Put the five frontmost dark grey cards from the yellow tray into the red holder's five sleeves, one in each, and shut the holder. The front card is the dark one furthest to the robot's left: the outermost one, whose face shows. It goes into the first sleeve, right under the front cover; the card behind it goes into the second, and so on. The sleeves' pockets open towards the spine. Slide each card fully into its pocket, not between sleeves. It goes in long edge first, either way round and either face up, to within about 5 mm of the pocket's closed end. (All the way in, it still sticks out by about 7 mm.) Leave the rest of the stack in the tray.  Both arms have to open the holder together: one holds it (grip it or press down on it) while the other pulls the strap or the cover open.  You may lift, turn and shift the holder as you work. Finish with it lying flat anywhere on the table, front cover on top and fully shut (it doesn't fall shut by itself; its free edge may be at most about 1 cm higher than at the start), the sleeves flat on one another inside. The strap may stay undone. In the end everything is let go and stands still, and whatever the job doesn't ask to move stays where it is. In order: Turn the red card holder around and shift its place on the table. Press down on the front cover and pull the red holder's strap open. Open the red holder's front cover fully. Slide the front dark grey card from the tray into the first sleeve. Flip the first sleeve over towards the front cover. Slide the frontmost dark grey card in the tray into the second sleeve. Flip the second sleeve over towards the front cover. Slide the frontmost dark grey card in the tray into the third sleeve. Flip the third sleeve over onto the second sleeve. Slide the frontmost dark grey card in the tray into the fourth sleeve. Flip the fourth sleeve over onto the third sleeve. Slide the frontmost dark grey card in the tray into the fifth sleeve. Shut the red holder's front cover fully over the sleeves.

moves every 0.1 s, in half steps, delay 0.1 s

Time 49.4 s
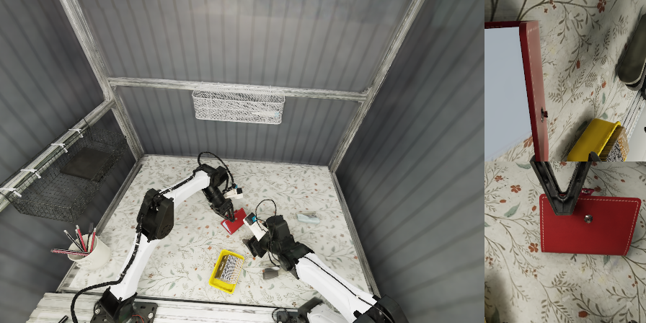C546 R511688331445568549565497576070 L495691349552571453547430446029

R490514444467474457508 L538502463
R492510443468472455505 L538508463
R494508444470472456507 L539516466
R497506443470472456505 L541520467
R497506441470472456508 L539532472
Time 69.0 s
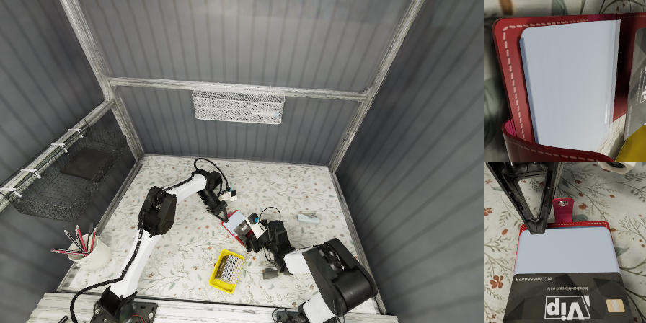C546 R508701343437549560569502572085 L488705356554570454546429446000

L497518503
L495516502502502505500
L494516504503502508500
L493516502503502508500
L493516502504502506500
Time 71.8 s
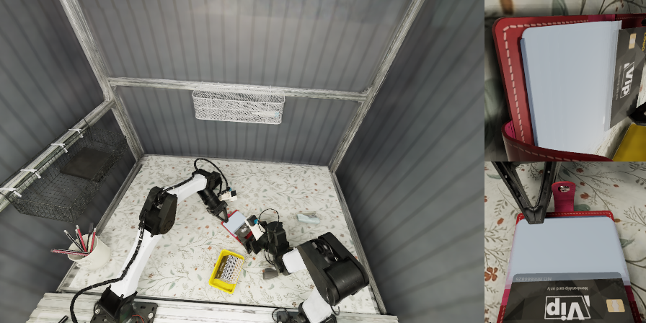C546 R508705343437550559569501573085 L488705356555569453546428448000

R497498503 L495514502505502504500
R497496503 L495514502505502504500
L495514502505502504500
L495514502505502504500
L495514502505502504500
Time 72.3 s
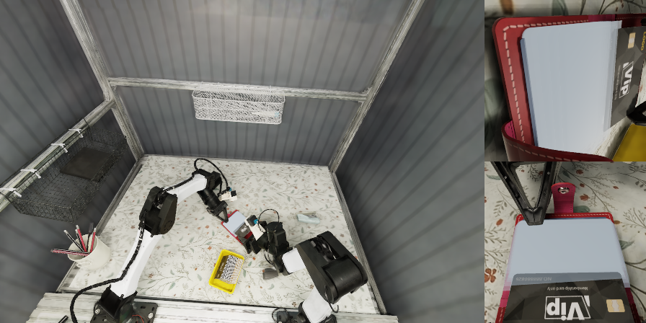C546 R508705343437550560569500573085 L488705356555569453546428448000

L495514502505502504500
R497494501 L495514502505502504500
R497490501 L495514502505502504500
R497490501 L495514502505502504500
R495490502 L495514502505502504500
R497490503 L495514502505502504500
R497488503 L495514502505502504500
R499488504 L495514502505502504500
R499488504 L495514502505502504500
R499488504 L495514502505502504500
R498488506 L495514502505502504500
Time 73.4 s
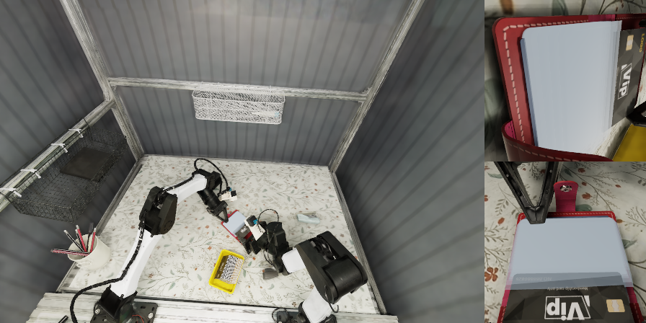C546 R508705343437550559568500573085 L488705356555569453546428448000

R499488504 L495514502505502504500
R499492504 L495514502505502504500
R499492504 L495514502505502504500
R498492506 L495514502505502504500
R498492506 L495514502505502504500
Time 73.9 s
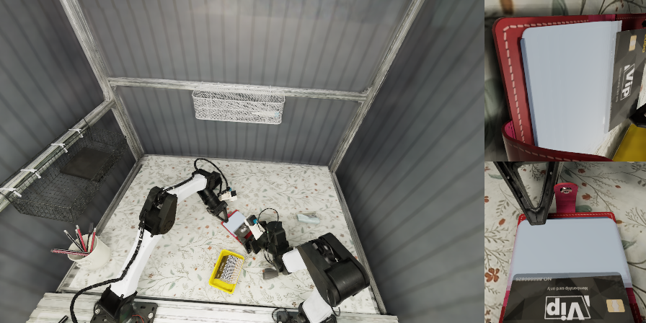C546 R508705343437551559568500573085 L488705356555569453546428448000

R499492504 L495514502505502504500
R499494504 L495514502505502504500
R499494504 L495514502505502504500
R499492504 L495514502505502504500
R499494504 L495514502505502504500
R499494504 L495514502505502504500
R499494504 L495514502505502504500
R499494504 L495514502505502504500
R499492504 L495514502505502504500
R499492504 L495514502505502504500
R499492504 L495514502505502504500
R499492504 L495514502505502504500
R499492502 L495514502505502504500
R499492502 L495514502505502504500
R499494502 L495514502505502504500
R499496502 L496514500504502506500
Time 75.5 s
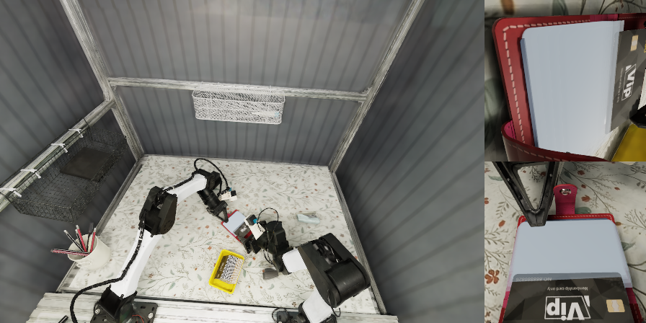C546 R508704343437550559568500573085 L488705356555569453546428449000

L496514500504502506500
L496514500504502506500
L496514500504502506500
L496514500504502506500
L496514500504502506500
L496514500504502506500
L496514500504502506500
L496514500504502506500
R503498497 L496514500504502506500
R507498492 L496514500504502506500
R507492494 L496514500504502506500
R507490494 L496514500504502506500
R504496495 L496516499504502506500
R504506495 L496516499504504506500
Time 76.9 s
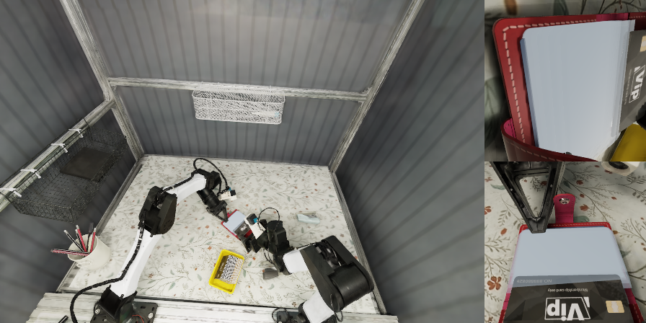C546 R508702344436548560568499573085 L488705357556568453546427449000

R503512499494500500500 L496516499506504507500
R500514500494500500500 L496516499506504507500
R500518500494500500500 L496516499506504507500
R500520500494500500500 L496516499506504507500
R500520500494500500500 L497516497506504507500
R502520501494500500500 L499516497506504507500
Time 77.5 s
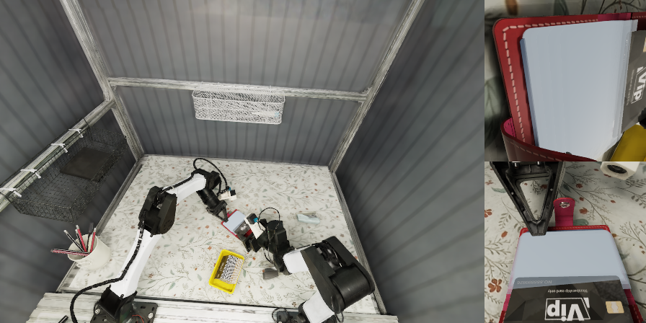C546 R508701344436548561568499573085 L488704357556568453546427449000

R503520499492500499500 L496516499506504507500
R501520498492500499500 L496516499506504507500
R503520499492500499500 L497516497506504507500
R503520499492500499500 L496516499506504507500
R501518496492500499500 L497516497504504506500
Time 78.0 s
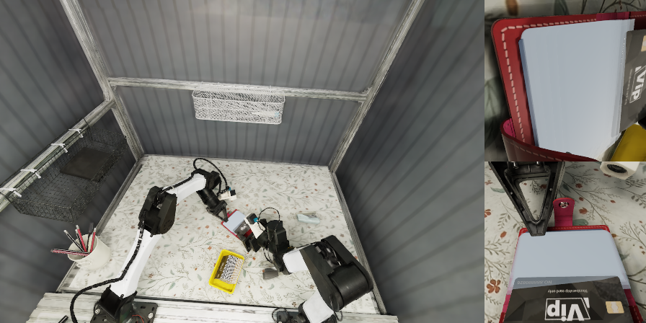C546 R507702344436548561568499573085 L488705357556568453546427449000

R500514496494500500500 L497516497504504506500
R501512492 L497516497504504506500
R503512493 L497516497504504506500
R503510493 L497514497504504506500
R503510493 L497514497504504506500
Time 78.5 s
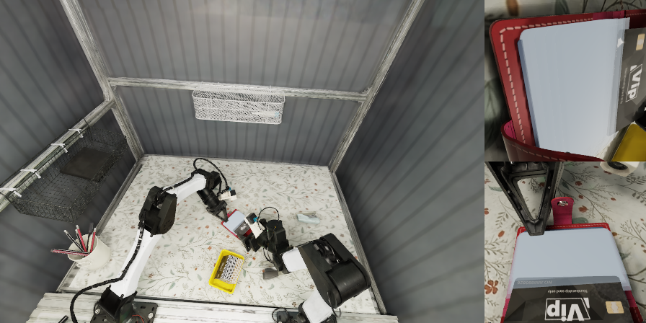C546 R507703345436548560569500573085 L488705357556569453546428449000

R503510493 L497514497504504506500
R503508493 L497514497504504506500
R500508494 L497514497504502506500
R501508492 L497514497504502506500
R501508492 L496514499504504506500
R502508494 L497514497504504506500
R502506494 L496514499504504506500
R502506494 L496514499504502506500
R502506494 L496514499504504506500
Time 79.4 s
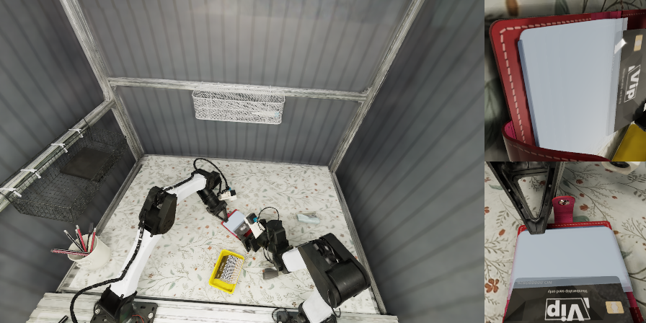C546 R507703344436548560568500573085 L488705357556569453546428449000

R501506496 L496514499504502506500
R501504498 L496514499504502506500
L496514499504502506500
L496514499504502506500
L496514499504502506500
L496514499504502506500
L496514499504502506500
L496514499504502506500
L496514499504502506500
L496514499504502506500
L496514499504502506500
L496514499504502506500
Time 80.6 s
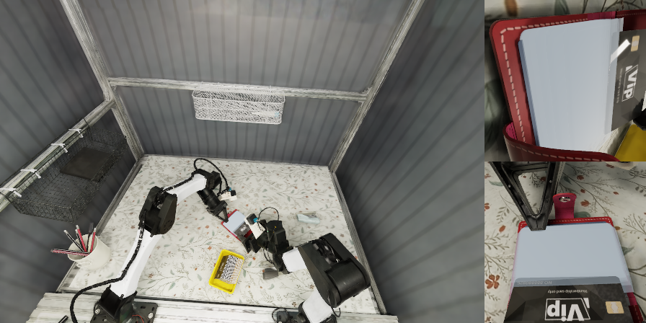C546 R508704344436549559568501573085 L488705357555569453546428449000

R503500497 L496512499504502506500
R507500494 L496512499504502506500
R510498491 L496512499504502506500
R511498489 L496512499504502506500
R511496489 L496512499504502506500
R509490488 L496512499504502506500
R509486495 L496512499504502506500
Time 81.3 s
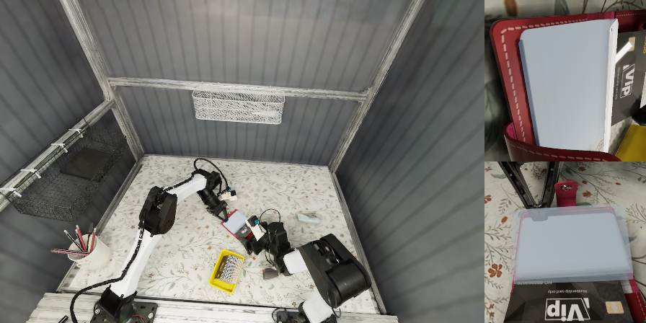C546 R509705342436550558568503573085 L488705357555569453546428448000

R508486497 L496512499504502506500
R507488498 L496512499504502506500
R508492497 L496512499504502506500
R508490497 L496512499504502506500
R508490497 L496512499504502506500
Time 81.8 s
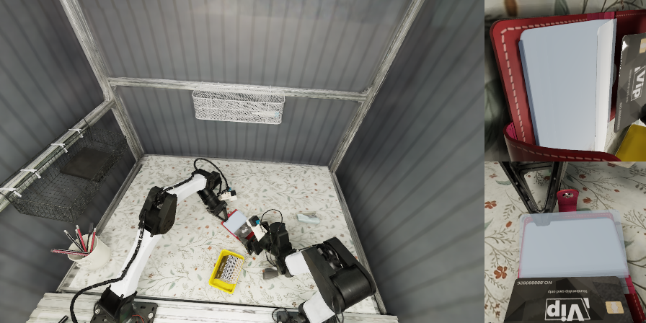C546 R509703341435548559568502573085 L488705357555569453546428448000

R507494498 L496512499504502506500
R507498498 L496512499504502506500
R507500498 L496512499504502506500
R506500500 L496512499504502506500
R506498500 L496512499504502506500
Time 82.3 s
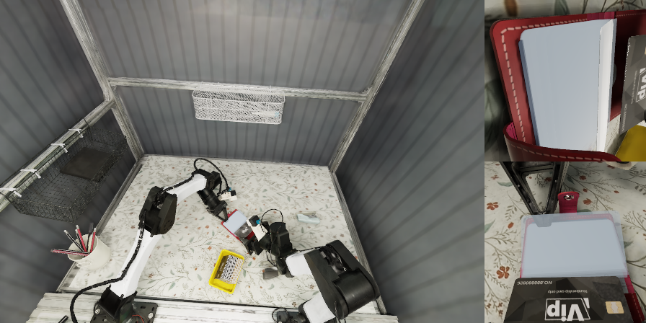C546 R509702341435549559568502573085 L488705357555569453546428448000

R506496500 L496512499504502506500
R506496502 L496512499504502506500
R504498501 L496512499504502506500
L496512499504502506500
L496512499504502506500
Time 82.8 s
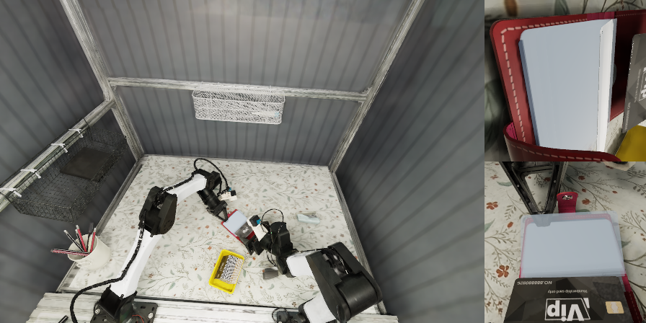C546 R510701341435549559568502573085 L488705357555569453546428448000

L496512499504502506500
L496512499504502506500
L496512499504502506500
L496512499504502506500
L494506498504502506500
L494500498504502506500
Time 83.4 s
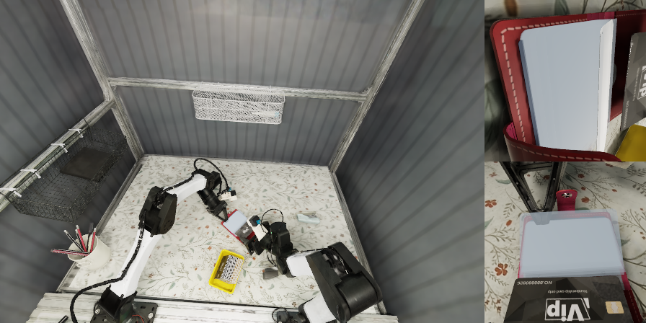C546 R510702341436549559568501573085 L488705357555569453546428448000

L494494498504502506500
L494488498504502506500
L488476502504502506500
L483462506504502506500
L488448502505502504500
L497434492
